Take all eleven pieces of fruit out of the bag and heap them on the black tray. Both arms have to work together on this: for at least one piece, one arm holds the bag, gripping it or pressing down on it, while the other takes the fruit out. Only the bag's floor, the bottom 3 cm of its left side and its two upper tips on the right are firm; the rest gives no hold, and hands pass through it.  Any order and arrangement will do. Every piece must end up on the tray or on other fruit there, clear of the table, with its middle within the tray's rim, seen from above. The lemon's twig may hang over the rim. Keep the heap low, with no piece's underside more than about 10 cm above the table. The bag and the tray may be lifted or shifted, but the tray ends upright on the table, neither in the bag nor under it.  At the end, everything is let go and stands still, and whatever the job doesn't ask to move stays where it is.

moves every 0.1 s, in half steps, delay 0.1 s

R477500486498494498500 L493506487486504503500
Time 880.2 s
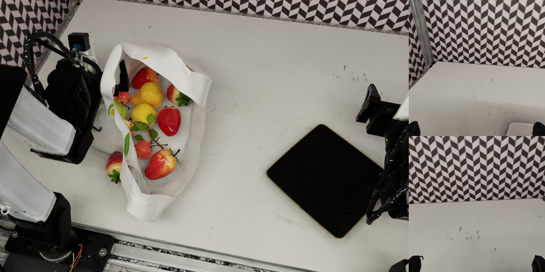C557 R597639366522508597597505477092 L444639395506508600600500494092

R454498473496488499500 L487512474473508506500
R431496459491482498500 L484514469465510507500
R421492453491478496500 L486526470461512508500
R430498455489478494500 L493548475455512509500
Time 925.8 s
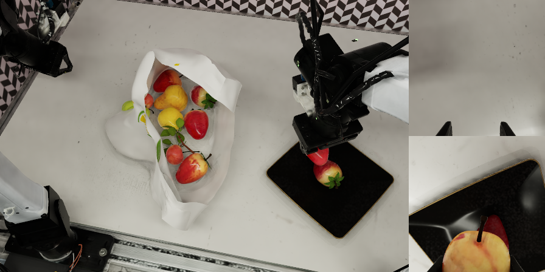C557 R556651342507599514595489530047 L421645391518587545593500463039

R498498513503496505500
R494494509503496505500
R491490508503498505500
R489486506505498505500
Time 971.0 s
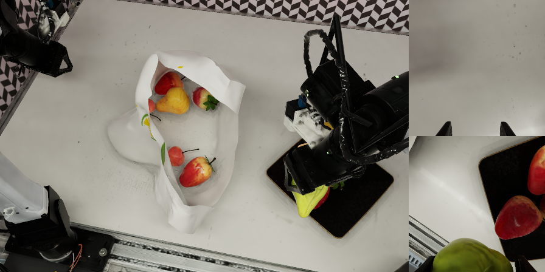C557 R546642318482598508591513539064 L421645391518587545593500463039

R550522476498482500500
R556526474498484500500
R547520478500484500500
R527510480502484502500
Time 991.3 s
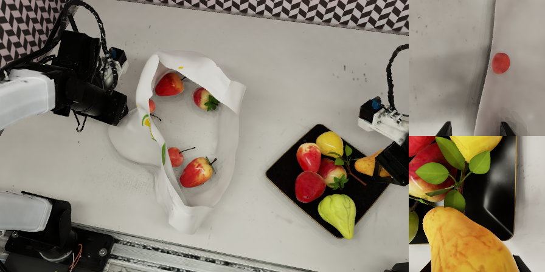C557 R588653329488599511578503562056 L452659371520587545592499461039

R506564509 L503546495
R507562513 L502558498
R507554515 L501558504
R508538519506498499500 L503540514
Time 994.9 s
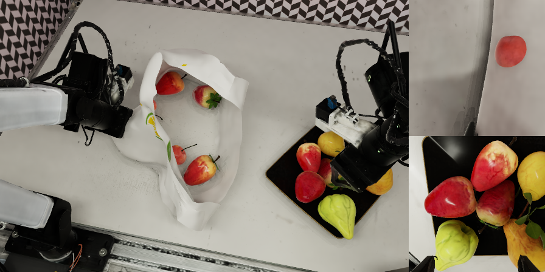C557 R565644325489598515576499565068 L453670370521587545592498460002

R429452500515512493500
R448456504515514495500
R451462512516518497500
R444468515513518495500
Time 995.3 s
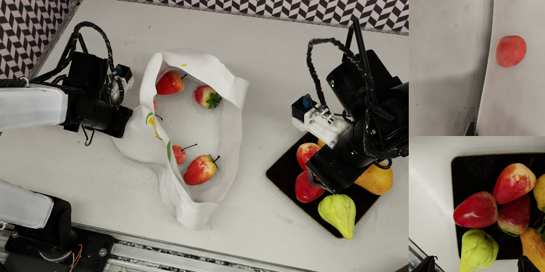C557 R554640323490598518576496565068 L453670370521587545592498460002

R426468517513514495500
R442470518514512497500
R445474523516516497500
R436474529518516498500
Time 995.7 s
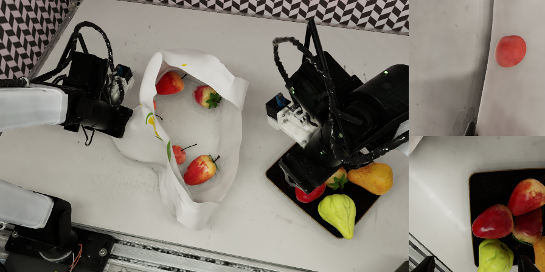C557 R544639323493598519577493563068 L453670370521587545592499460002

R415474533518512498500
R435476531518512500500
R438480537518514500500
R435482540518514500500
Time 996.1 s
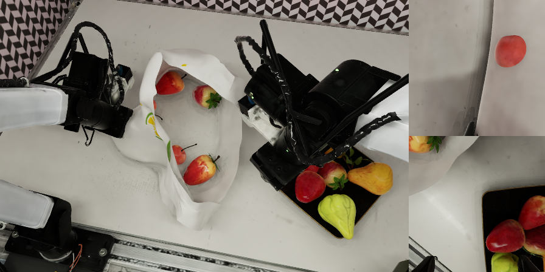C557 R533639325496598521578490562068 L453670370521587545592499460002

R413482544519512502500
R432484536517510503500
R435488540519510502500
R433488544519510502500
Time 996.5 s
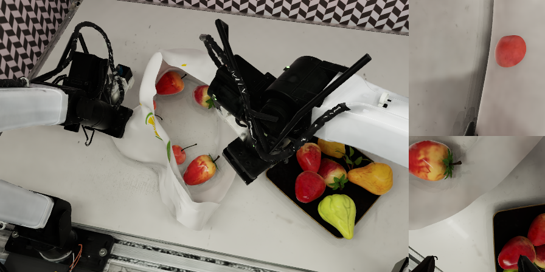C557 R523640328498597524579487560068 L453670370520587545592499460002

R416492551519508502500
R433492542517508503500
R435494544516508501500
R434494548516508501500
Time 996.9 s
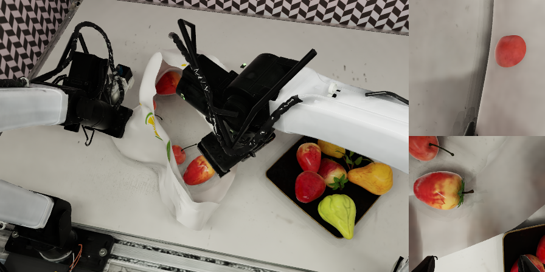C557 R513643333500597526580485558068 L453670370520587545592499460002

R419498555516508501500
R441498540515506501500
R443502542512506500500
R442502548514506499500
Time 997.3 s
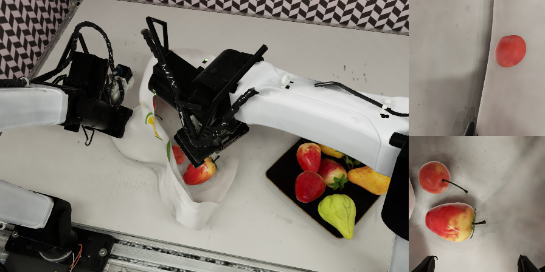C557 R503646339501596528581483556068 L453670370520587545592499460002

R427504562515506501500
R450506545512506500500
R465512550512506498500
R476514562512506498500
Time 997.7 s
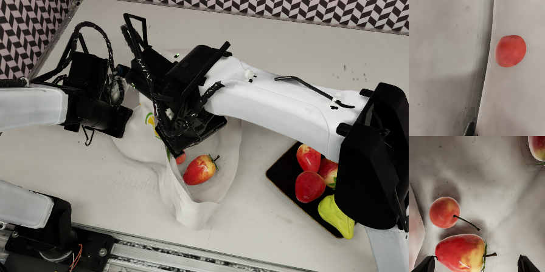C557 R495650346501596529582482555068 L453670370520587545592499460002

R471518581512506500500
R495526585512506498500
R519526582510504498500
R527516572512502498500
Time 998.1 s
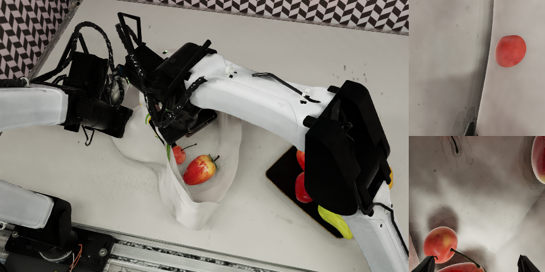C557 R492656354502595530583482553068 L453670370520587545592499460002

R519508564512500500500
R509508543510498500500
R507514535508498498500
R506514529508498498500
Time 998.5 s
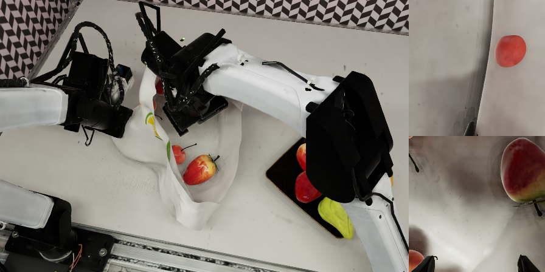C557 R497657363502595532584481551068 L453670370520587545592499460002

R506514527506500499500
R507514525
R509514527
R509512525
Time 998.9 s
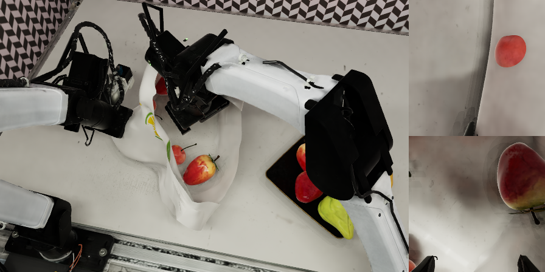C557 R498659365502595532583481552068 L453670370520587545592499460002

R507512523
R504512522
R502510518
R499508515
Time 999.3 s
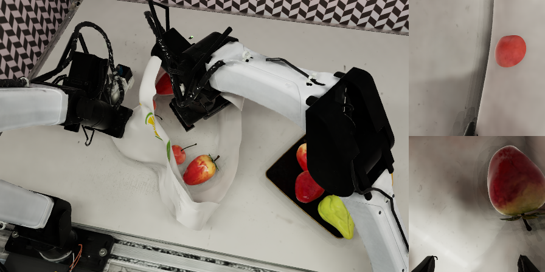C557 R499660368502595532583481552068 L453670370520587545592499460002

R498506511
R496504509
R496504509
R498504509
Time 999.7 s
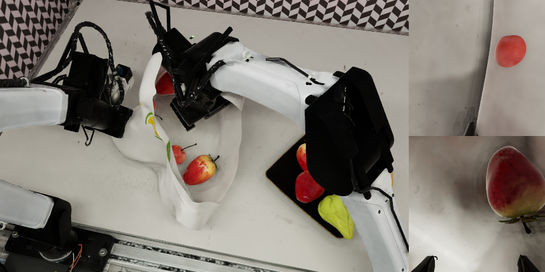C557 R499660368502595532583481552068 L453670370520587545592499460002

R498502509
R499502506
R501500504
R501496504
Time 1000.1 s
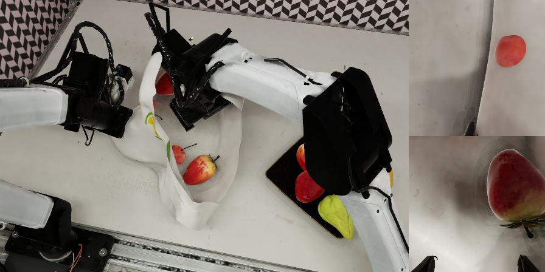C557 R499661369502594533583480552068 L453670370520587545592499460002

R500496502
R502498502
hold
hold
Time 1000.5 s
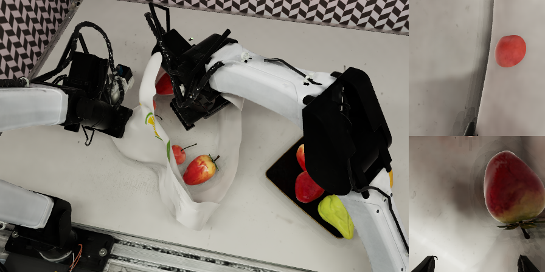C557 R499661369503594534583479551068 L453670370520587545592499460002

hold
R489484516
R480470533502498500500
R495462554
R525464562502498500500
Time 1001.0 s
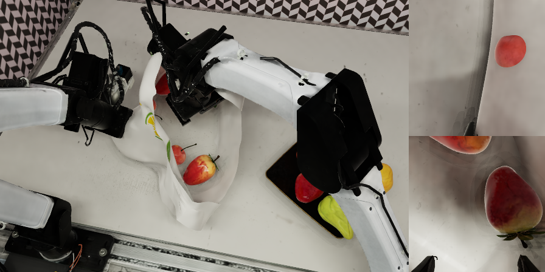C557 R496659373501593536583479551068 L453670370520587545592499460002

R541478543
R542514536494502499500
R528548529490502502500
R513556524489500504500
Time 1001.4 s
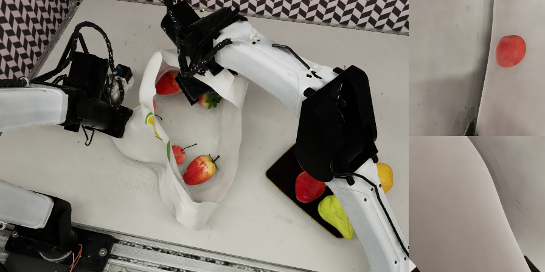C557 R503656383503593537585478548068 L453670370520587545592499460002

R498564521491498506500
R490562520495496505500
R488548521499496506500
R492540520499498506500
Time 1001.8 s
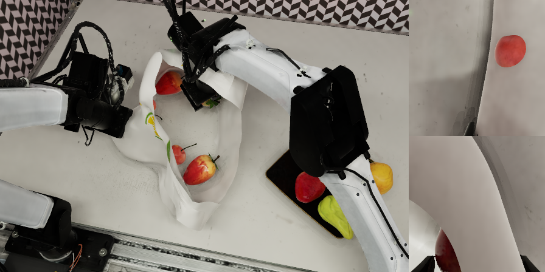C557 R504666385503594533585480549068 L453670370520587545592499460002

R493522514499498506495
R493510507499498506495
R492504502499496504490
R492502500499496504490
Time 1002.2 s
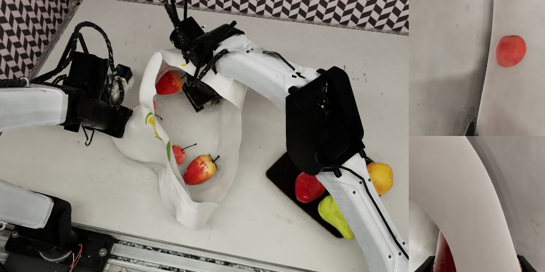C557 R504670387503594533585480549062 L453670370520587545592499460002

R494502499499498504490
R493502497499498504490
R495502497498498502490
R497502496498498502490
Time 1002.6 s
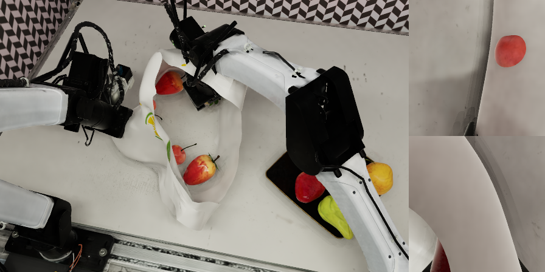C557 R503670387502594534585481549053 L453670370520587545592499460002

R500502498498500502490
R498502498498500502495
R498502498498500502495
R494480489498500502495
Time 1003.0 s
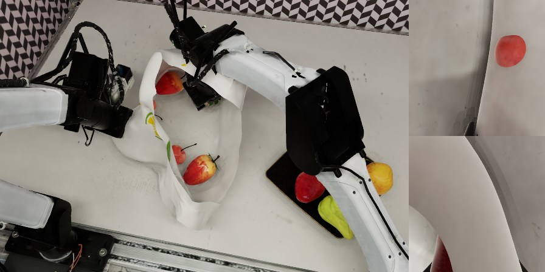C557 R503670387502594534585481550052 L453670370520587545592499460002

R490458480498500500505
R475446458
R468432441
R458424431
R447414421507500503500
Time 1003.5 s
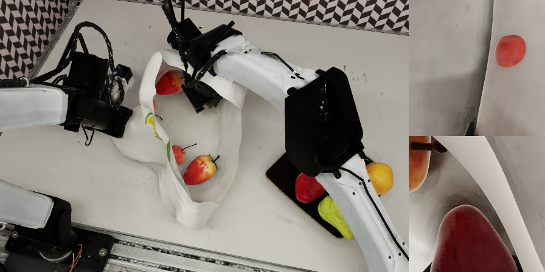C557 R502670383503595531584481550053 L453670370520587545592499460002

R448410425511502504500
R453410428513504504500
R471422455513506502500
R486424452512508500500
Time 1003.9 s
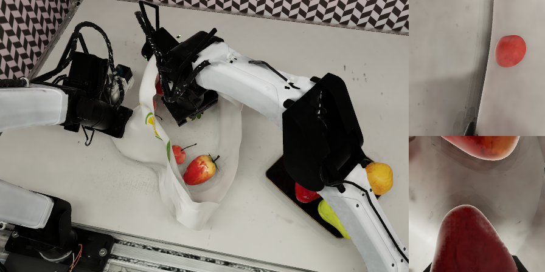C557 R492663371500595531583483553053 L453670370520587545592499460002

R497422444514510499500
R500412431516510499500
R496412448516506501500
R517400444521506502500
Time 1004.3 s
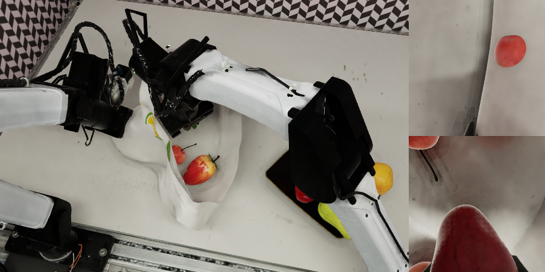C557 R490658361501595532583481552053 L453670370520587545592499460002

R548396435521506502500
R575400438520506500500
R568392452524504505500
R561400467526504507500
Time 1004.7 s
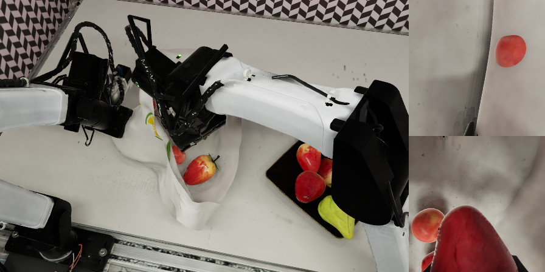C557 R498649349502594534583479552053 L453670370520587545592499460002

R542426483522504506500
R546438485519502504500
R554440485517500505500
R571436478517498503500
